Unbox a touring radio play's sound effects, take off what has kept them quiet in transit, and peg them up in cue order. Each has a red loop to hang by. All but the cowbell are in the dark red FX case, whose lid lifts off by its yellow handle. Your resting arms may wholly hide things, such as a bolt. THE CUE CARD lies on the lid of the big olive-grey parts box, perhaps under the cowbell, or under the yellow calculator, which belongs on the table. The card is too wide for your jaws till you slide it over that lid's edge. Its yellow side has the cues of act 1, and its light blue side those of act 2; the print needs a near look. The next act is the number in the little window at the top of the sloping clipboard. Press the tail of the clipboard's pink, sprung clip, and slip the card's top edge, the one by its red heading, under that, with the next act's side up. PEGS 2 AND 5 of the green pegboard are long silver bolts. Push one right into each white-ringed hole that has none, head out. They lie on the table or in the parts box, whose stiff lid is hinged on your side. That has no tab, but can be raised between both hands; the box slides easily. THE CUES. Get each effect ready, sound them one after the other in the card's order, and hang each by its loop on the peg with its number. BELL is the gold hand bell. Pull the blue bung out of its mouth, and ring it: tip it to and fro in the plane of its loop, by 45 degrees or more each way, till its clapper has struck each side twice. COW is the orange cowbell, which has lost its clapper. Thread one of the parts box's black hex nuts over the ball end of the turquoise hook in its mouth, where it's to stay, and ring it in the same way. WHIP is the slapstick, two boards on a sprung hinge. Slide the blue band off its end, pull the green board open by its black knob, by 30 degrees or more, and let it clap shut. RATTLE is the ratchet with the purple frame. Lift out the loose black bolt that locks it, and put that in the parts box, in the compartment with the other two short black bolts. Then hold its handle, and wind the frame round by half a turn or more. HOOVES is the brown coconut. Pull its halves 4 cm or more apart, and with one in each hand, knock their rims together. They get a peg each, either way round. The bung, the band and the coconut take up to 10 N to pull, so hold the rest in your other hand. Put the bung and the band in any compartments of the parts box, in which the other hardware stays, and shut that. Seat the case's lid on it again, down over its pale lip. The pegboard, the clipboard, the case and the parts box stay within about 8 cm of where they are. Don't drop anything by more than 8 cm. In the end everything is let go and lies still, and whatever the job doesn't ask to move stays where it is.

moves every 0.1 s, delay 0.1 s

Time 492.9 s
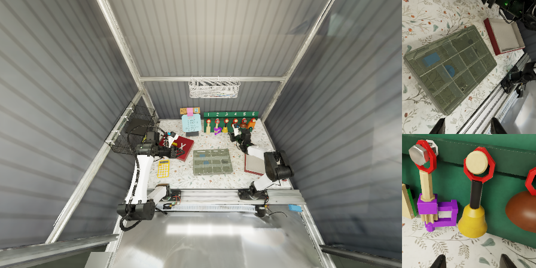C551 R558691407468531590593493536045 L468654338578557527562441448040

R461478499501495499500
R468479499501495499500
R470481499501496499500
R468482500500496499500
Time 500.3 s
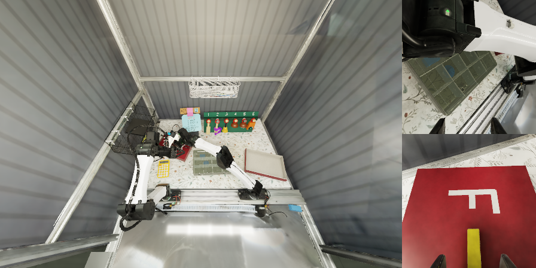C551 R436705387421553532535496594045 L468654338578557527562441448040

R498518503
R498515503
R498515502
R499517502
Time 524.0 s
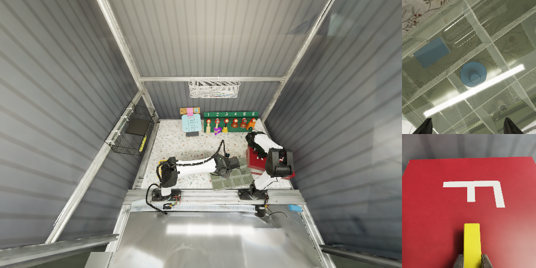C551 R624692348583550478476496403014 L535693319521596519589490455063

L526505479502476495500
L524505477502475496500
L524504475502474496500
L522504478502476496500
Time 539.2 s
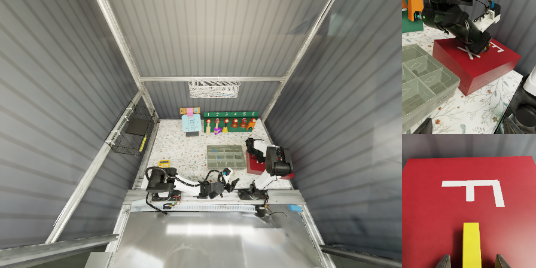C551 R629706347587546483483495402038 L551682310582518555558475422063

R496487501
R493476502
R490471502500497502500
R488474500497495504500
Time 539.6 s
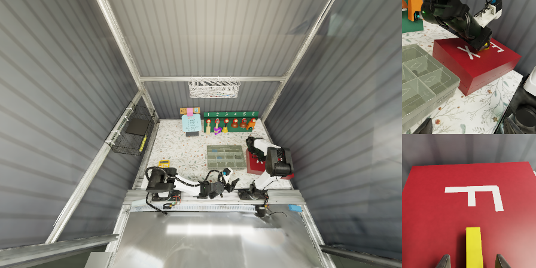C551 R628701349587546483482497402038 L551682310582518555558475422063

R484485499493489507500
R483494501490485510500
R481501503488480513500
R481505505487478514500
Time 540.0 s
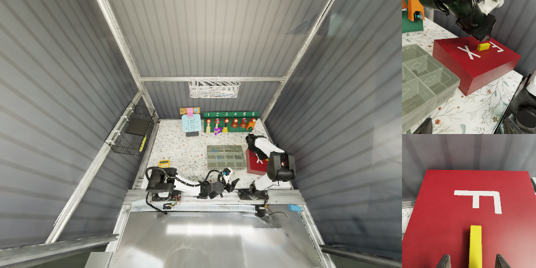C551 R624694349586551491493493400038 L551682310582518555558475422063

R480509506486476515500
R479512508486474516500
R478513509486473516500
R477513510487473516500
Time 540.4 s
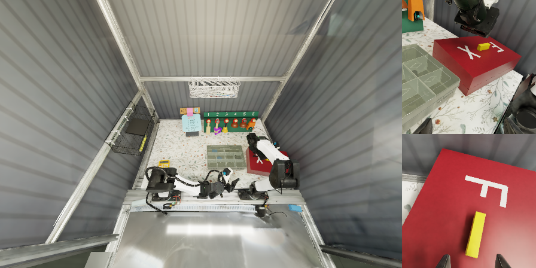C551 R620693349580559500513484402038 L551682310582518555558475422063

R476513511487472516500
R476513511487472517500
R475513511488472517463
R475512512489472517463
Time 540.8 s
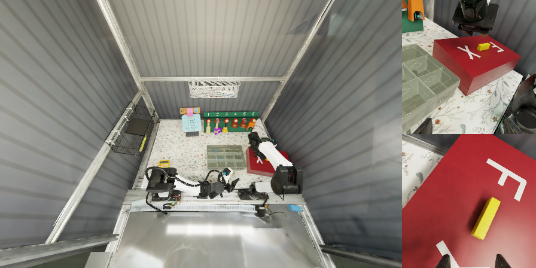C551 R615694350570571510537475411027 L551682310582518555558475422063

R475511513490472517485
R475510514491472517500
R475508515492473517500
R474506517493473518500
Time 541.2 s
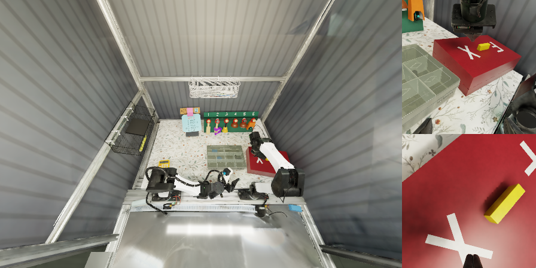C551 R609697349556582514561470426000 L551682310582518555558475422063

R474505518494473518500
R473506517493472518500
R472509516492472518500
R472510515492472518500
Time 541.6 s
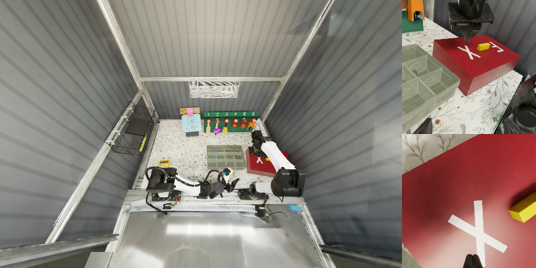C551 R603697351540590517579475445000 L551682310582518555558475422063

R472510515492472518500
R472509514492472518500
R471508515492472518500
R472507514493474518500
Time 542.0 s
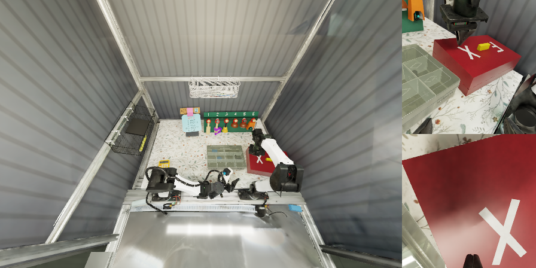C551 R598699352523596514593483467000 L551682310582518555558475422063

R477506511496479515500
R479505509497482514500
R481504508497484513500
R481504510497484512500
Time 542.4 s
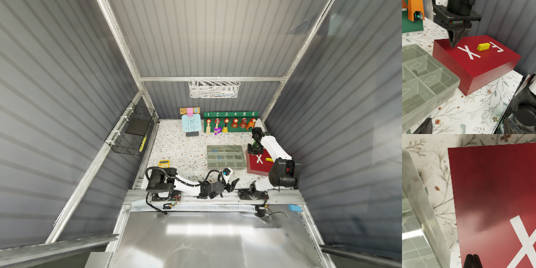C551 R593701353509599509599492487000 L551682310582518555558475422063

R483504510498486511500
R483504509498486511500
R482504508497486512500
R484504508498488510500
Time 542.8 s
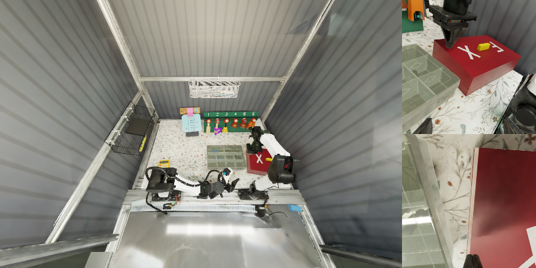C551 R591701354502600505600498498000 L551682310582518555558475422063

R487503507499491509500
R489502506501494507500
R490501506502496506500
R491502506502497506500
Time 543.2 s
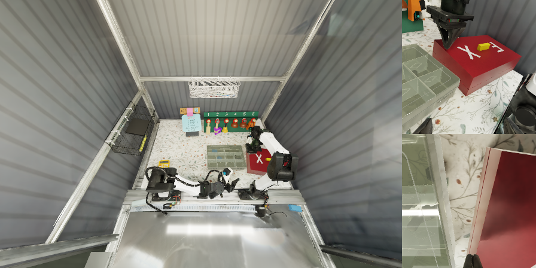C551 R590701354499600503600501503000 L551682310582518555558475422063

R491502506502497506500
R493502506502498505500
R495501506502499503500
R498501505
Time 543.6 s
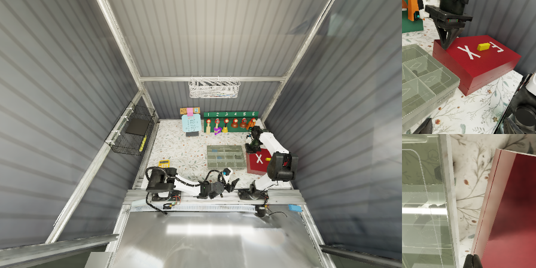C551 R588702355495600503600505505000 L551682310582518555558475422063

R499500504
R500500502
hold
hold
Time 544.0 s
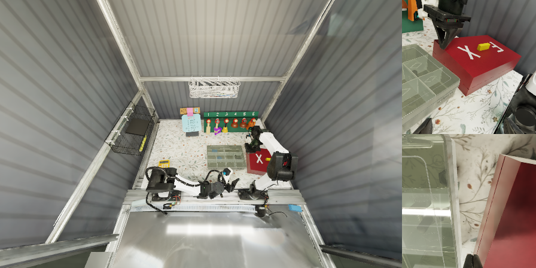C551 R588702356494600505600506505000 L551682310582518555558475422063

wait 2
R499506499
R497511499
R496517499
R497522496
R497524496
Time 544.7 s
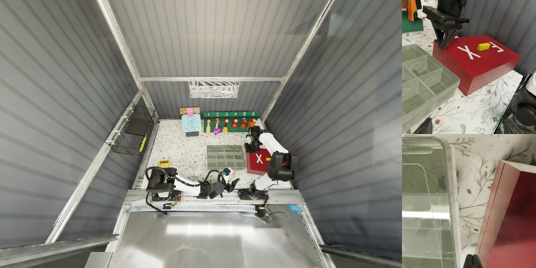C551 R588704357494600506600506505000 L551682310582518555558475422063

R497524496
R497524497
R497524497
R489518497
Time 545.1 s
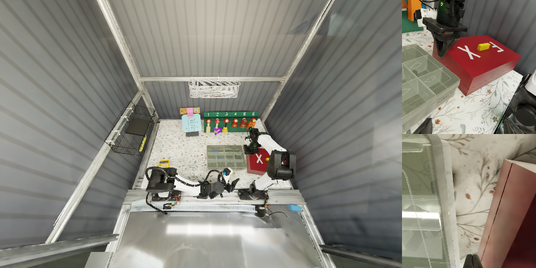C551 R588710357494600505600506505000 L551682310582518555558475422063

R481512497
R475507497
R474506495
R474506494497502500500
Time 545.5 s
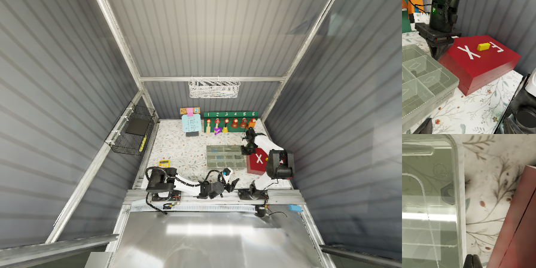C551 R582712358494600507600505506000 L551682310582518555558475422063

R474506493497502500500
R473506493497502500500
R473505494
R473504495
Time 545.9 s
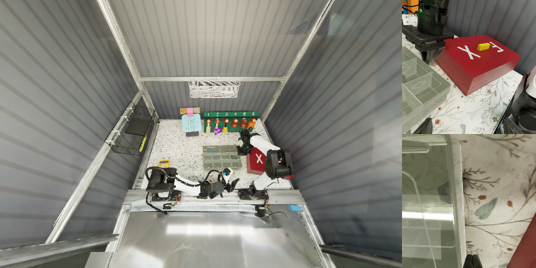C551 R575713357495600505600505507000 L551682310582518555558475422063

R473503497
R472502498
R472501499
R479500500
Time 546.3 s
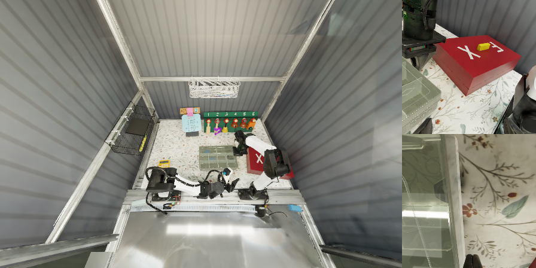C551 R567714355496600504600504507000 L551682310582518555558475422063

R481500500
R482500501
R481500500
R484500500
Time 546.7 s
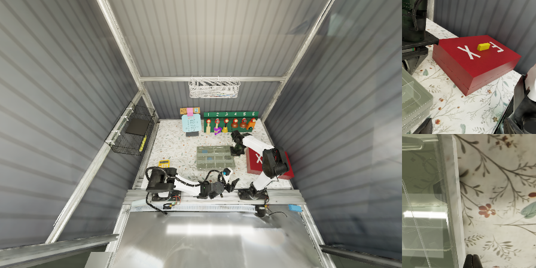C551 R562714355496600504600504506000 L551682310582518555558475422063

R486500500
R487500500
R486501500
R485501500
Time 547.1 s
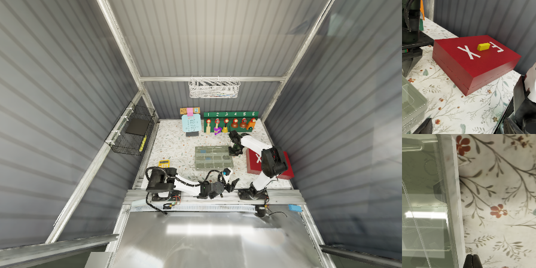C551 R559714355496600504600504505000 L551682310582518555558475422063

R485500500
R487500500
R490500500
R493500500
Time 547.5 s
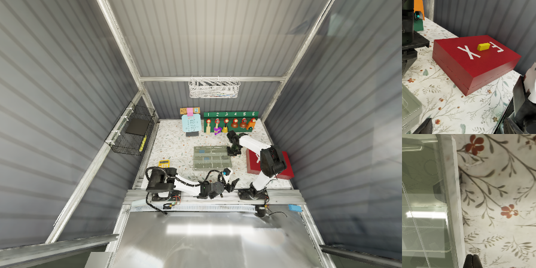C551 R557714355496600504600504505000 L551682310582518555558475422063

R494500500
R494500500
R495501500
R496500500
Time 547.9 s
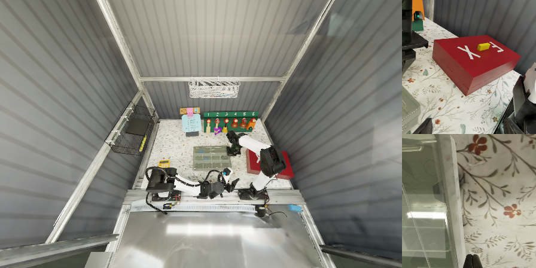C551 R556714355496600504600504505000 L551682310582518555558475422063

R498500500
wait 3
R508491500
R516483500
R521474501506499501500
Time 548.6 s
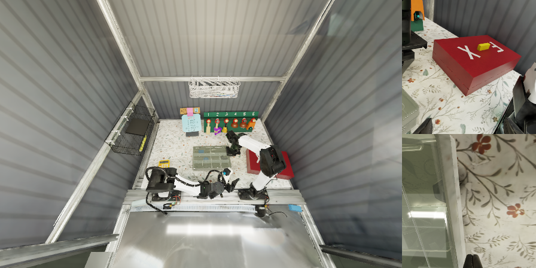C551 R555713355495600504600505505000 L551682310582518555558475422063

R525468499511498500500
R524461496518496499500
R524463492521494497500
R526467492523494495500
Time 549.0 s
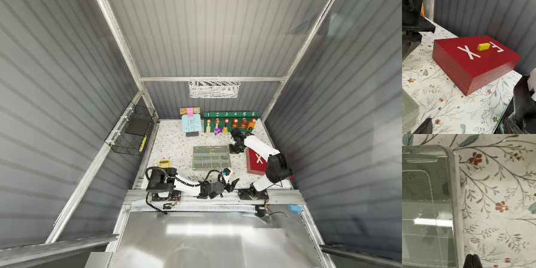C551 R559702356489598519599509508000 L551682310582518555558475422063

R526468495525495494500
R526467500527496495540
R525466503528496495540
R525467505528497495540
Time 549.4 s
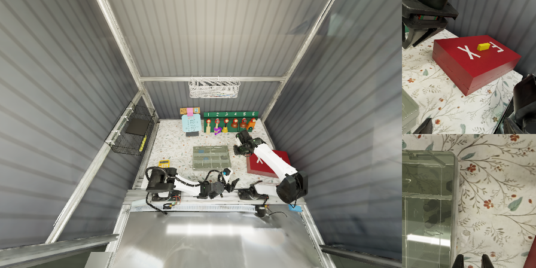C551 R563692354487591539599507515027 L551682310582518555558475422063

R523467506528497495531
R521472507525498495523
R519475508522498495509
R515485509515500495500
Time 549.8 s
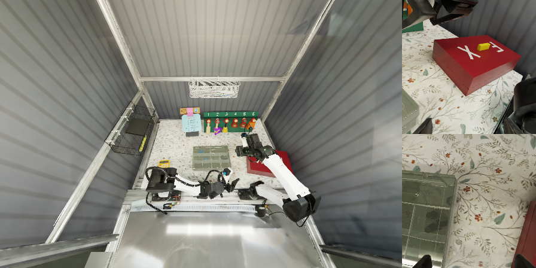C551 R567683355485579560598503521069 L551682310582518555558475422063

R512493509510501495500
R510498508507502496500
R510500507505502496500
R510499506505503496500
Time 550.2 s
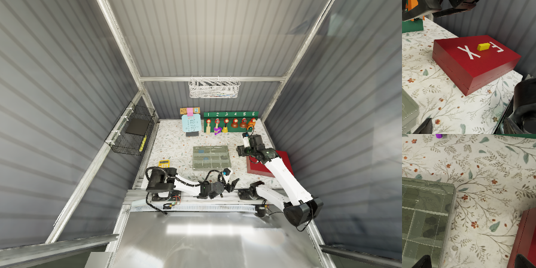C551 R568680356484575565597500523070 L551682310582518555558475422063

R510498506505503497500
R508498505505503498500
R506497504503502498500
R502498502
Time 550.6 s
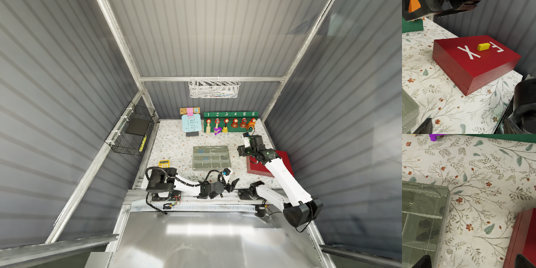C551 R570680357487573567598497521070 L551682310582518555558475422063

hold
hold
hold
hold
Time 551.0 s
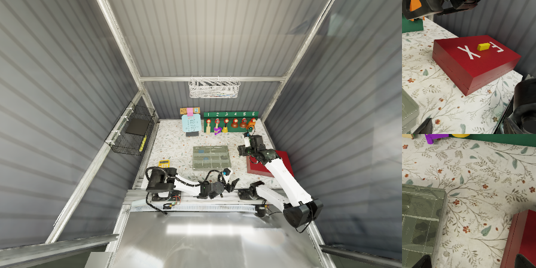C551 R571680358489572568598496520070 L551682310582518555558475422063

hold
hold
hold
hold
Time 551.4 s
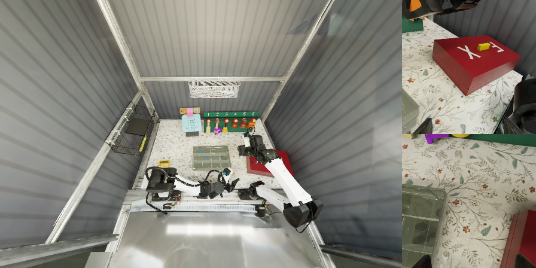C551 R571680358489572568598496520070 L551682310582518555558475422063

hold
hold
hold
hold
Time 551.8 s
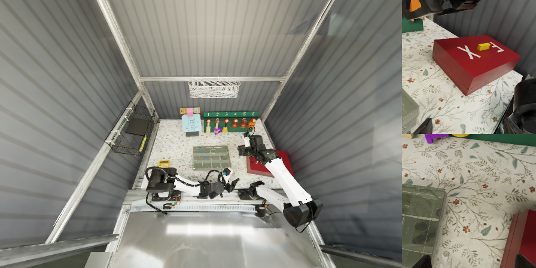C551 R571680358489572568598496520070 L551682310582518555558475422063

hold
hold
hold
hold
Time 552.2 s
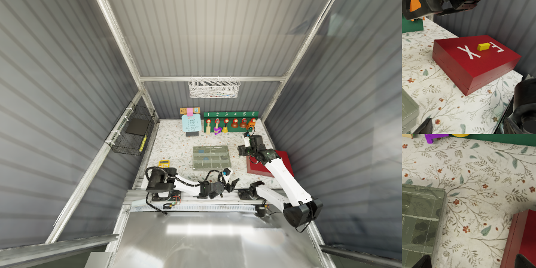C551 R571680358489572568598496520070 L551682310582518555558475422063

done
